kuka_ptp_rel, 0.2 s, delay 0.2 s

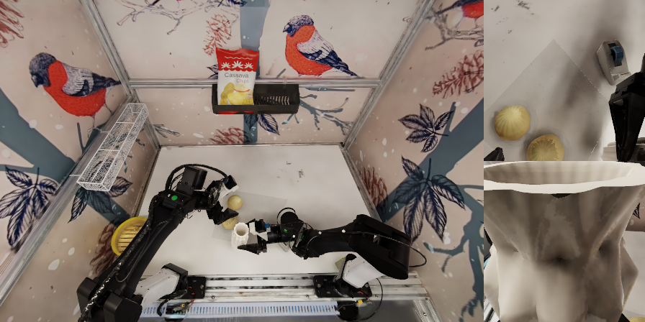R joints 56 91 25 58 -36 -7, 133 73 161, -5 99 -11, 100 5 3, 58. L joints -22 64 61 -48 35 33, 229 110 243, 26 -71 -65, -93 -38 5, 90. Camera -111 71 887, 64 -1 -77, -1 -100 0

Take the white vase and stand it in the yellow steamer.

R: PTP_REL {A1 -8.17, A2 1.53, A3 4.46, A4 -6.25, A5 -7.62, A6 -3.65}
R: GRIP(40.1)
L: PTP_REL {A1 0.11, A2 -0.17, A3 -0.53, A4 1.45, A5 0.99, A6 -0.21}
L: GRIP(89.9)
